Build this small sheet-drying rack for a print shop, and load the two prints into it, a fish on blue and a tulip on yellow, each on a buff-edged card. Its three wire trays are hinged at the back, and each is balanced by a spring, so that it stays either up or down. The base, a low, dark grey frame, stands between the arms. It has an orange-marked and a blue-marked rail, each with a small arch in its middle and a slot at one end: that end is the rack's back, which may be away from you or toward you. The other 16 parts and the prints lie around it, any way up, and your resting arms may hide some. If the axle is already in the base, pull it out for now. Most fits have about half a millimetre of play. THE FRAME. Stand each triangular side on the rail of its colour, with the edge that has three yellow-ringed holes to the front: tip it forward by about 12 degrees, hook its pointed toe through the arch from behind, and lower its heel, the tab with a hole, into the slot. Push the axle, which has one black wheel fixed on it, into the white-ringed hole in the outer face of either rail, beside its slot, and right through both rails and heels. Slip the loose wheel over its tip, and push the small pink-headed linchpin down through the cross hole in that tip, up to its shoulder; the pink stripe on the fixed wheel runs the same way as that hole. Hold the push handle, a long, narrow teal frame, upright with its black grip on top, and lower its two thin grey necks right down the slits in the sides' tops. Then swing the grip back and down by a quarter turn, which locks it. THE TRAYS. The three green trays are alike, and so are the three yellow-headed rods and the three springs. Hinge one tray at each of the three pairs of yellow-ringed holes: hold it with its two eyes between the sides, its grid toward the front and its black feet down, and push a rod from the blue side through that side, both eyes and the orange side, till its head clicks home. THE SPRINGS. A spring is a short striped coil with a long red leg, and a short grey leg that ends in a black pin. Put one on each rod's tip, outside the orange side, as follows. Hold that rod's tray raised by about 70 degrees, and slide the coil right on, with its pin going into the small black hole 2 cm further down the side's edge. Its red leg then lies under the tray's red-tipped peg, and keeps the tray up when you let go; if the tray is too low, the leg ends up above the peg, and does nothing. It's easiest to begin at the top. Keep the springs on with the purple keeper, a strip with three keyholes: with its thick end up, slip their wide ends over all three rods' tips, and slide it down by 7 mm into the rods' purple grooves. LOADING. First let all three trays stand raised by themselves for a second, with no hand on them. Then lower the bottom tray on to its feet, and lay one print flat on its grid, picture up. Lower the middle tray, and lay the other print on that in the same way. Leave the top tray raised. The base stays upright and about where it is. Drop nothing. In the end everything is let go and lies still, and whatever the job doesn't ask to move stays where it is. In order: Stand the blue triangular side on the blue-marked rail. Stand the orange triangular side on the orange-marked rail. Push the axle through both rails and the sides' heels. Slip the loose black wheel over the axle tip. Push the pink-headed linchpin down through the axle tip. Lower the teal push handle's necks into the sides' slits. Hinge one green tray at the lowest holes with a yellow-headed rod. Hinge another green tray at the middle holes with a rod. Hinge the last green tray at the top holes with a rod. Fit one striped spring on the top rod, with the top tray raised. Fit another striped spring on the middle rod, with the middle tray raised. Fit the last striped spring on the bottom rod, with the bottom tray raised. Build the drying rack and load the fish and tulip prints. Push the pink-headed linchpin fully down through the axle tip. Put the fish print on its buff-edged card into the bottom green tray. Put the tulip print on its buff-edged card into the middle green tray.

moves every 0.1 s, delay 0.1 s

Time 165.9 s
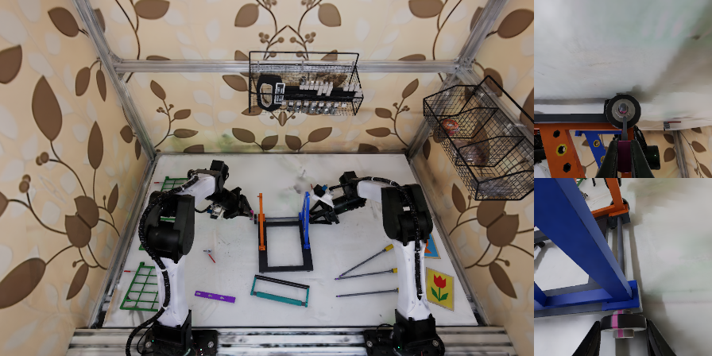C551 R538721384414548486499526597038 L486712382563578502498499600011

L501502499
L500502499
L500502500
L500502500
hold
L500502500
L500502500
L500502500
L500502499
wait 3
L499502499
L498502498
L498503498
L498504498
L499505498
L499506498
L498506498
L498507498
L498507498
L499507497
L499507497
L499507497
L499507498
L499503499
L500500500
